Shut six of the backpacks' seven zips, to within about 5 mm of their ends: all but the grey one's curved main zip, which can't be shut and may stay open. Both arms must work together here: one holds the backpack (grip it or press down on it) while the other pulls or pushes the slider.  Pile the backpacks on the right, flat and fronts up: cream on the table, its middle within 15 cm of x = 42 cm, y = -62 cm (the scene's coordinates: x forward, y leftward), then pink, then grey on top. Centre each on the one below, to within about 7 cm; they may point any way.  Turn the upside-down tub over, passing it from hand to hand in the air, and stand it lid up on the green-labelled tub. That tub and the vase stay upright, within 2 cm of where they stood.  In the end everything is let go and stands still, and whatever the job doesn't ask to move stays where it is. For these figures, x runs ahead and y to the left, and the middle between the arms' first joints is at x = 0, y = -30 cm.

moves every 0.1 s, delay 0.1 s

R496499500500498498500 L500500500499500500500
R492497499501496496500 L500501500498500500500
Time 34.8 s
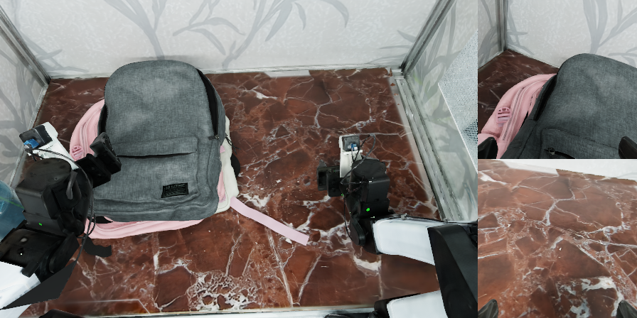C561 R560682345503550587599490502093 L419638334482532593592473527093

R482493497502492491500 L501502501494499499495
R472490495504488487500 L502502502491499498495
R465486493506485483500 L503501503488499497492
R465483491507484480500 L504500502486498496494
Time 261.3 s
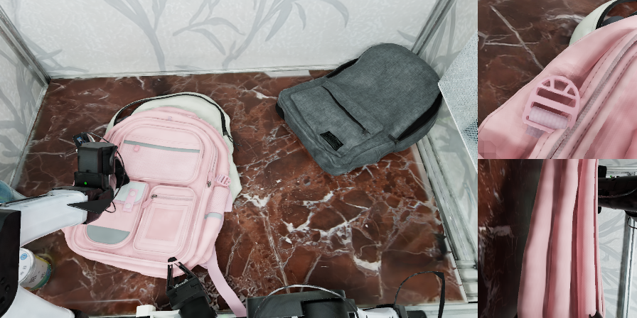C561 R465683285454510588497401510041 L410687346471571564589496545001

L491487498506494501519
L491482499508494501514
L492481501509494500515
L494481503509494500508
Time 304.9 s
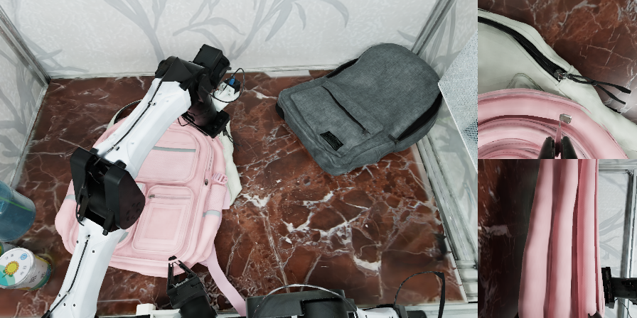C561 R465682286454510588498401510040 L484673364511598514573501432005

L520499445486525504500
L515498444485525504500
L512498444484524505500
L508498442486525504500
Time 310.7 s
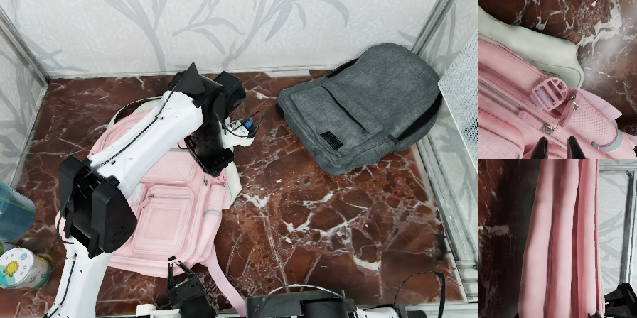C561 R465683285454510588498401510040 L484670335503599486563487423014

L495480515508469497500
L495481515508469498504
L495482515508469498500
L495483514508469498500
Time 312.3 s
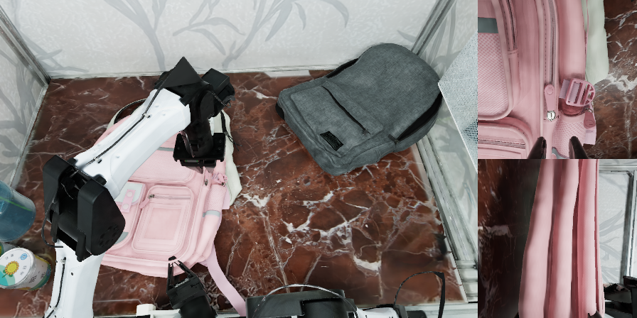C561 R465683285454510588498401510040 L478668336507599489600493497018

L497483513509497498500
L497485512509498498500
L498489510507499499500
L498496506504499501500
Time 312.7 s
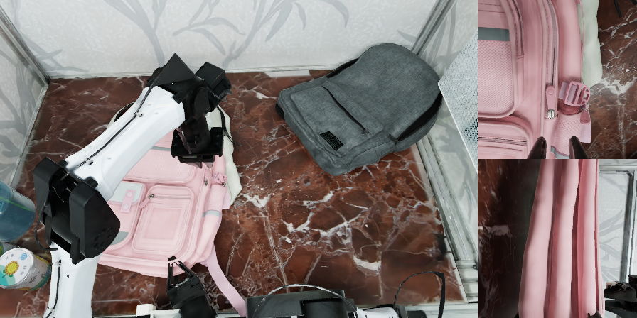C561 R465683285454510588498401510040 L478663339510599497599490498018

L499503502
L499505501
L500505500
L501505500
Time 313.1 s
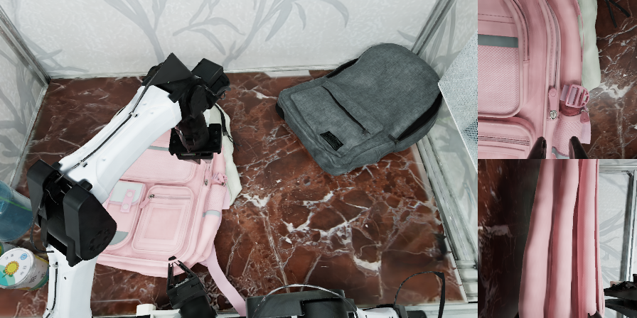C561 R465683285454510588498401510040 L477663340509600498600491499018

L501505500
L501505499
L501504499
L501504499
L501504499
L501503499
hold
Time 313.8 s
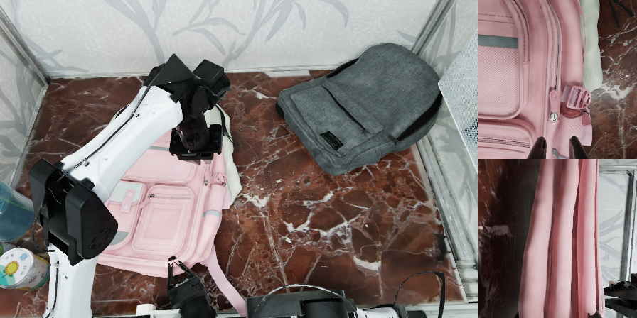C561 R465683285454510588498401510040 L477664340508600498600492499018

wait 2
L500508500497501500500
L500515501494501500500
L500525501490501500505
L499527500489501500505
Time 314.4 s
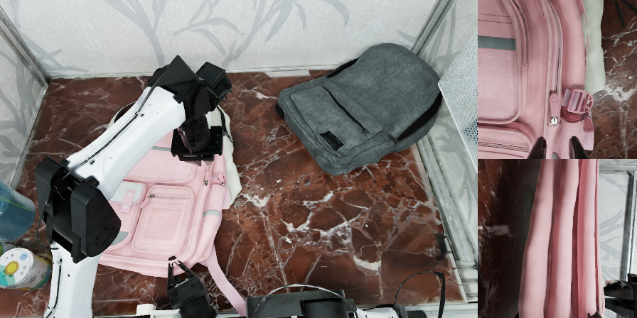C561 R465683285454510588498401510040 L478668341507600494600493500020

L498523499489501500500
L498517497490501500500
L499507497493502499500
L499505495495502498500
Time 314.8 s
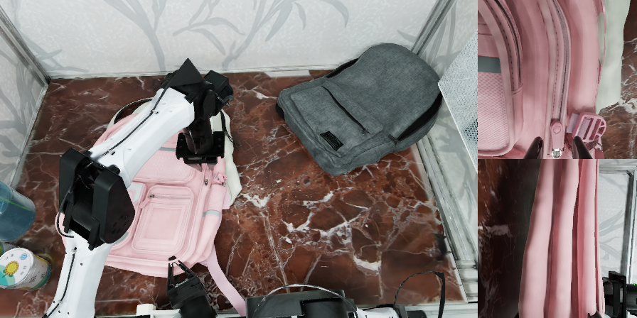C561 R465683286454510588498401510040 L477677342505599486600495500022

L498504495496501498500
L498506495496501499500
L498509496496501499500
L499509497497501499500
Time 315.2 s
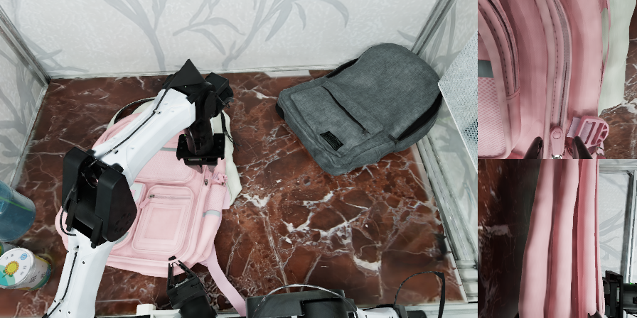C561 R465683286454510588498401510040 L477677341506599484600494500022

L499512496497501499500
L499513496497501499500
L499510497497501499500
L499506497497501499500
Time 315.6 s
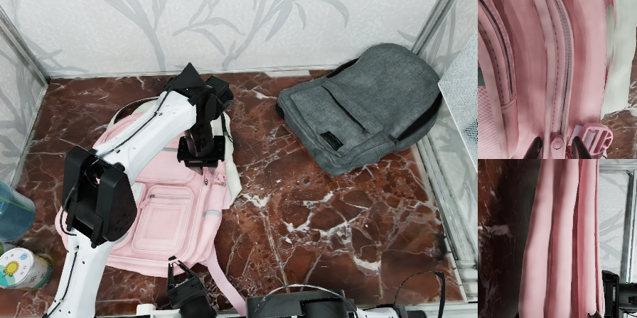C561 R465683286454510588498401510040 L478680341506599484600494500022

L498505496497501499500
L498505496497501499500
L498505496497501499500
L498505496497501499500
L498505495497501500495
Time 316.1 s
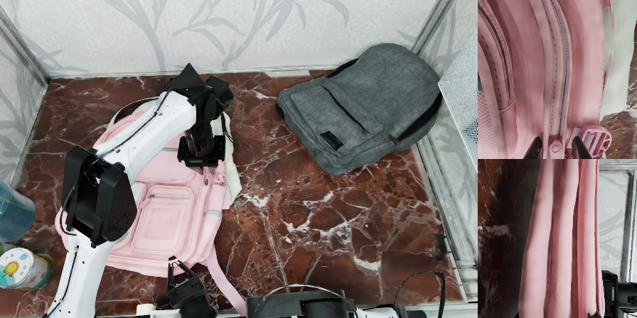C561 R465683286454510588498401510040 L478680341507598484600493500022

L498505495497501500495
L498504495498501501492
L499505495498501501492
L499504494497501501493
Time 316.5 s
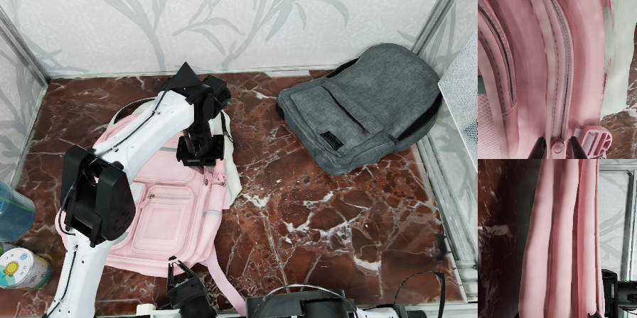C561 R465683286454510588498401510040 L477680342508598484600492500013

L499505494497501501495
L499505493497501502495
L499505493497500502495
L498505494497500502495
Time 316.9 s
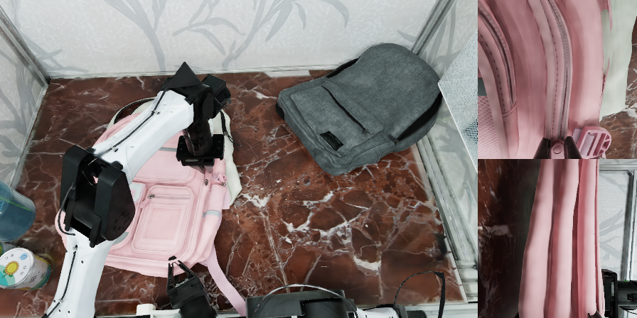C561 R465683286454510588498401510040 L477680342508598484600491500010

L498505494497500502495
L498505494497500502506
L498505494497500502500
L497504494497500502500
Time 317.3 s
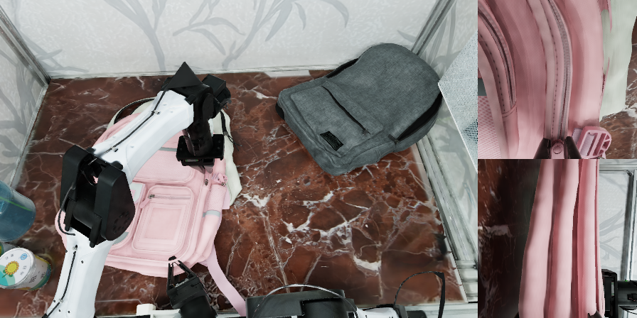C561 R465683285454510588498401510040 L477680342508598484600491500010

L497504494497500502500
L497505494497500502500
L497505494497500502500
L497505494497500502500
L497504494497500502500
L497504494497500502500
L497504494497500502500
L497504494497500502500
L497505494497500502500
L497504494497500502500
L498502496505499502500
L499499499514499501500
L500497499521498501500
L500496499524498502500
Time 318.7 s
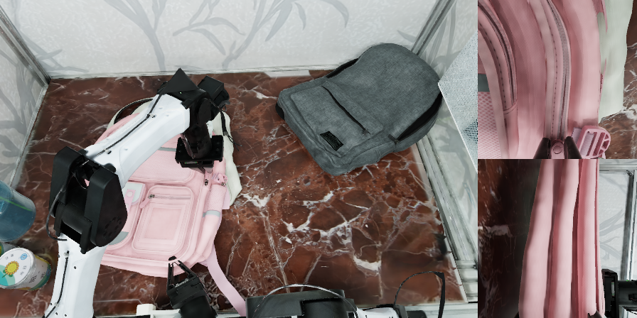C561 R465683285454510588498401510040 L477679342511599495599489499010

L499495499525497503500
L499494499525497503500
L499494498526497502500
L499493498526497502500
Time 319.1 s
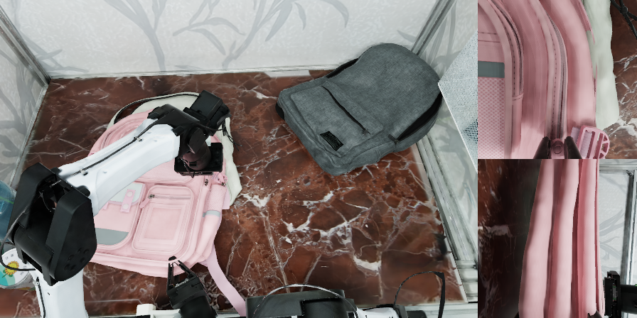C561 R465683285454510588498401510040 L477677341510597523600491498010

L499493497526497501500
L499493497525496501500
L499493496525496501500
L499493496525496501500
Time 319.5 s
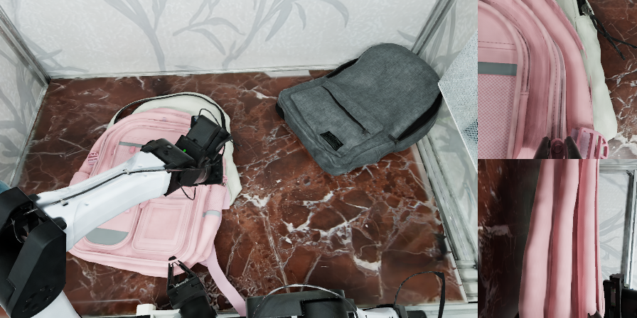C561 R465683285454510588498401510040 L477675341508586550600492497010

L499493495525497500500
L498493495526497500500
L498493494526497500500
L498493494525497500500
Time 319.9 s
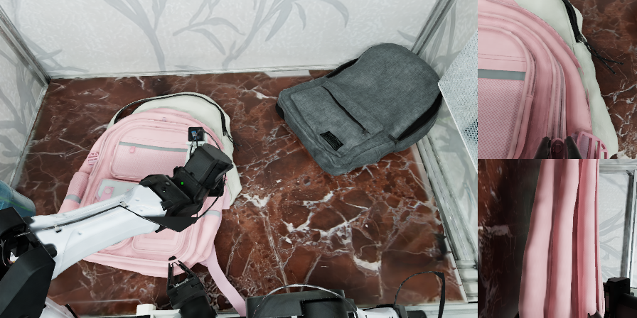C561 R465683285454510588498401510040 L477673339507568573600493497010

L498494494525497500500
L498494493525498500500
L498495494517498500523
L499497496509499501523
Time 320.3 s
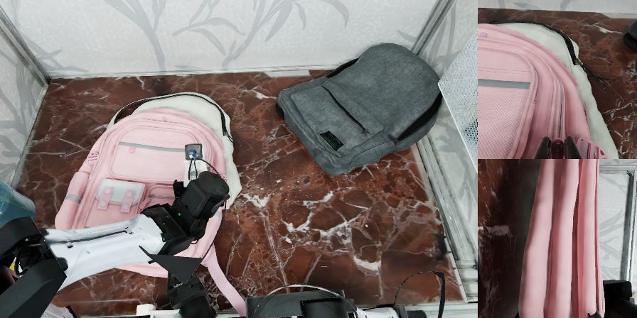C561 R465683285454510588498401510040 L476672336505548587600493498018

L501496499505499501515
L506498499502502501500
L507499498501503501500
L507499498
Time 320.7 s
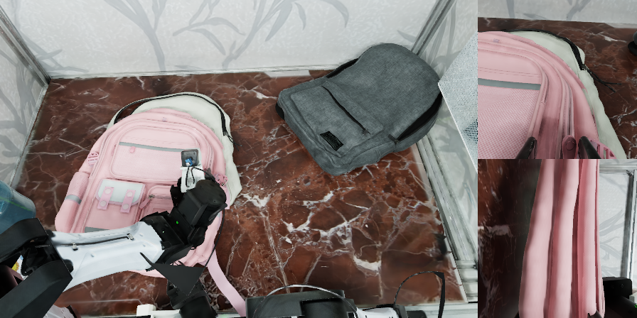C561 R465683285454510588498401510040 L475671336503545589600494500032

L507500498498506502500
L506500498495510504500
L506501498492515507500
L505502498488520509500
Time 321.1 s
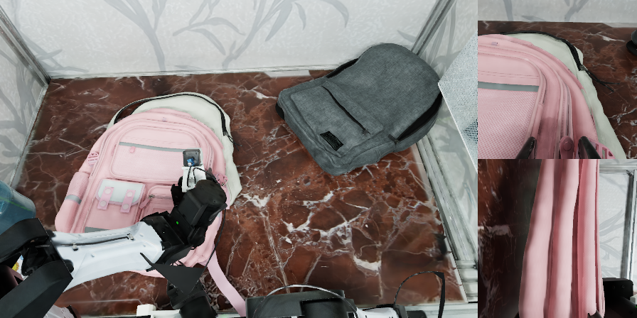C561 R465683285454510588498401510040 L476671337506546589600497495032

L504502498486523511500
L504501497485524512500
L503500497486524512506
L502499496486524512506
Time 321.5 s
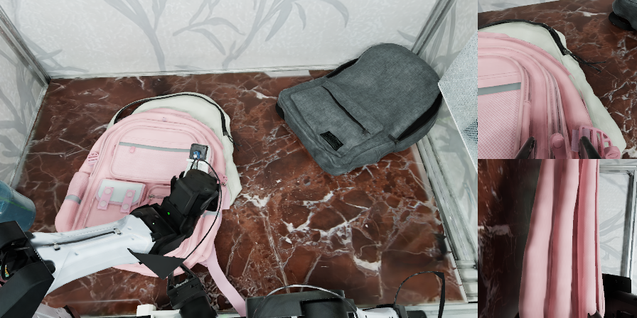C561 R465683285454510588498401510040 L477673337518559579597505474034

L501497496486524511505
L501496496486523511500
L500495495486523511500
L500496494486523511500
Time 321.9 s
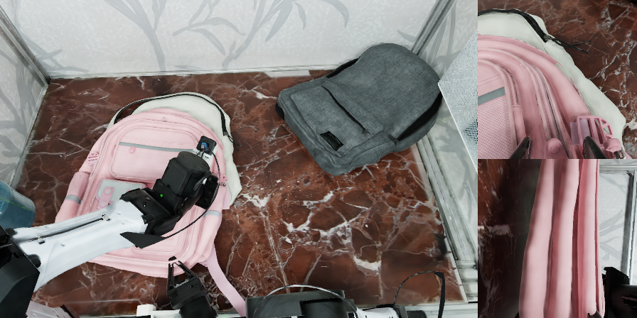C561 R465683285454510588498401510040 L478674337526572565588510453039

L499497494486523511500
L498498495487523510500
L497498495486522510505
L496499494486522511505
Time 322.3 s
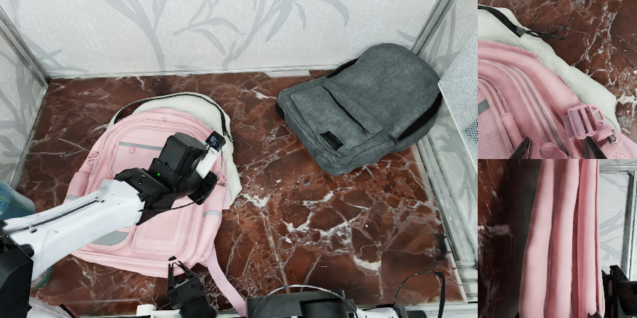C561 R465683285454510588498401510040 L479674337531582549574511433041

L495499494485522512505
L494500492485522512500
L493500491485522511500
L492500489485522511500
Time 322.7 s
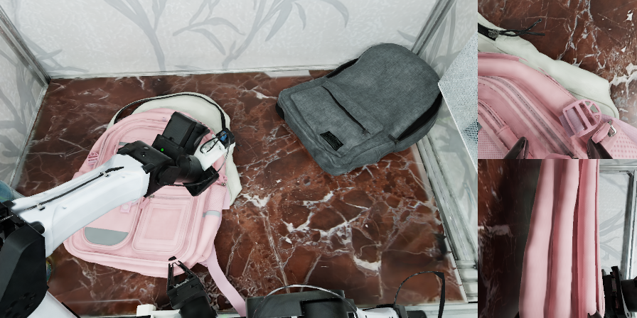C561 R465683285454510588498401510040 L481674338531590531556509418045

L491500489484521512500
L490499489484521512500
L488500489484521513505
L487499488484521513505
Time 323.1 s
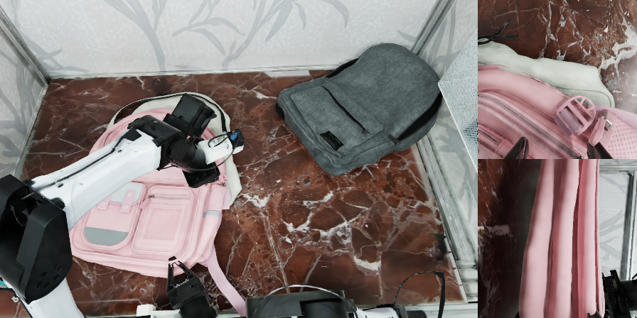C561 R465683285454510588498401510040 L482675339526595514536504407047

L486499487483520513505
L485499486483520513500
L484499485482520514500
L483498484482520514500
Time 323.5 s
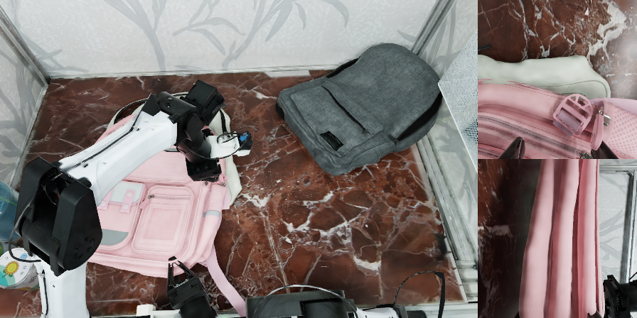C561 R465683285454510588498401510040 L483676340518598498515496401051

L482498484483518514500
L480497483485515513500
L480494485490509510495
L482490486494505508495
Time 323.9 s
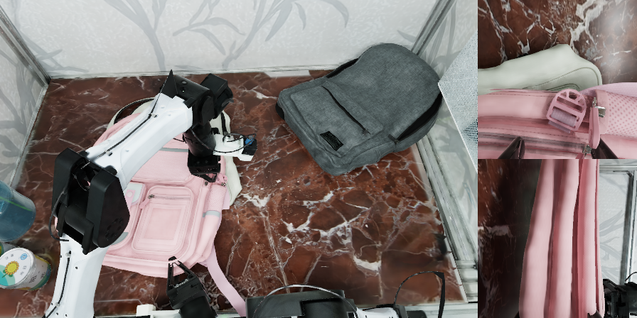C561 R465683285454510588498401510040 L483677338508599485500485401050

L484488487499502506492
L489486491505500504492
L492485494510498502492
L494484496513498501492
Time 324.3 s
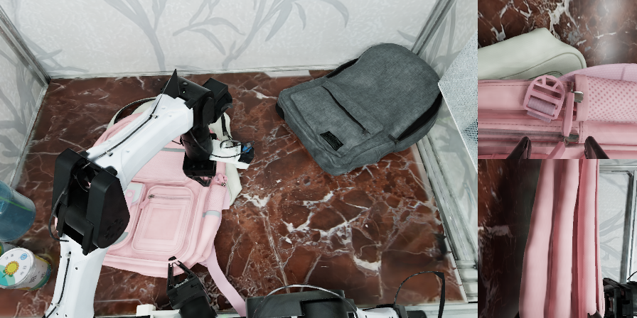C561 R465683285454510588498401510040 L479677334503599483497483401039

L497485501512497500492
L499486505509496499492
L500486507507496498492
L500486508506496498492
